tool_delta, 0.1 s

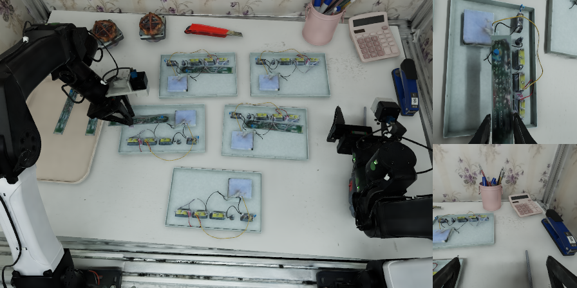R 309 590 345, 12 14 98, 99 -2 -12, 95. L -221 651 374, 50 84 -19, 4 -24 -97, 23. Camera 718, -1 91 42, 100 1 0

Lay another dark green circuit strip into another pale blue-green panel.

R500500500 L511501506498499505490
